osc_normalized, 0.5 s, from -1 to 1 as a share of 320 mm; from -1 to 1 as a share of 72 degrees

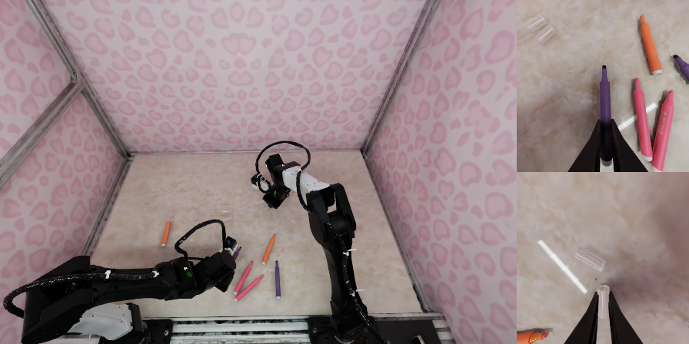R 438 -115 23, 12 20 -97, 80 -60 -3, 14. L 179 47 38, 48 -29 -83, -51 -86 0, 14. Camera -114 -58 881, 64 0 -77, -2 -100 -1

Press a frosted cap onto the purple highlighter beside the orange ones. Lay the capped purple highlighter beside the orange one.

[-0.047, 0.036, 0.060, 0.150, -0.053, -0.519, 1.00, 0.350, 0.019, 0.121, -0.147, 0.136, -0.202, 1.00]
